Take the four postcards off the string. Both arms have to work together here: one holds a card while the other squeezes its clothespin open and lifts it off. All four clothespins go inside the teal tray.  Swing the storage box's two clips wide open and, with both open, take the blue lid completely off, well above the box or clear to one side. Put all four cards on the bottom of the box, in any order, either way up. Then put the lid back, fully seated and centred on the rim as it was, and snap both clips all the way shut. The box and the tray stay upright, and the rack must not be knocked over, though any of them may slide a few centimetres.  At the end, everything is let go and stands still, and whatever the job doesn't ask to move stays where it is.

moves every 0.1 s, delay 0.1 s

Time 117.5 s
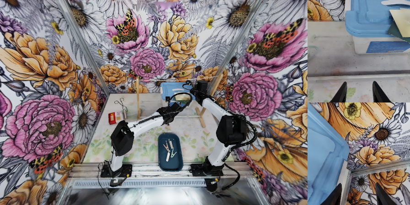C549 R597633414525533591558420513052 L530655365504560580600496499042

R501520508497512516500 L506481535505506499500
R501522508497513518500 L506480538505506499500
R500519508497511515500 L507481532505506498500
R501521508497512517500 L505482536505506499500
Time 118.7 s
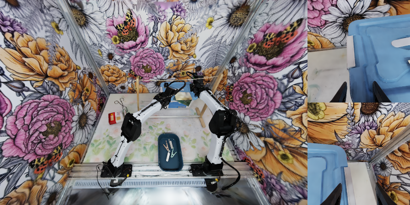C549 R601637420536547580591463480052 L526650400504551586600506492042

R503521495494513517500 L501482524504509501500
R503521492493512517500 L501479521503509501500
R502516494493510515500 L502479519503509500500
R502517492493510515500 L497484516501509501500
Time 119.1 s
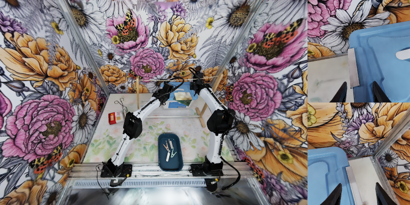C549 R601637420537553577593479470052 L525647408506549587599509488042

R502522491492509515500 L495490513499509502500
R501525492491508513500 L498492510499508502500
R500529494491505509500 L501497507500507500500
R500531496492503506500 L503502503500506500500
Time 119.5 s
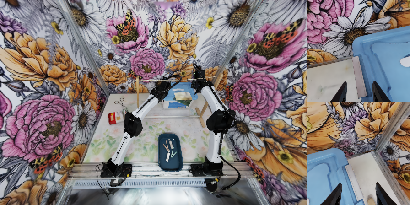C549 R602635418536558573592490463052 L522644411508549587598511484042

R499533498493502504500 L504505502500505499500
R499534499493501502500 L504500503501504498500
R499531500495501502500 L505492504504504496500
R499524501497501501500 L505487505505504495500
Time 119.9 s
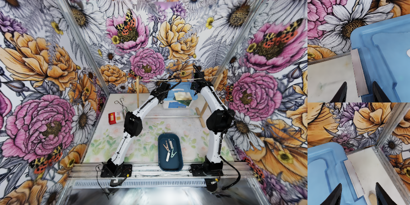C549 R602641416535562570592491462052 L522650411508553584598514483042

R499517502 L505486504504504495500
R499509502 L504481503504504496500
R499505502 L503481502504504496500
R499507501 L503480502504504496500
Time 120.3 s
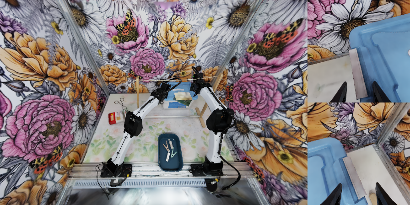C549 R602644417535563569592491462052 L522652411508553585598513483042

R499507501 L503481502504504496500
R500507500 L502481501503503497500
R500507500 L501481501503502497500
R500507500 L500482501503501497500
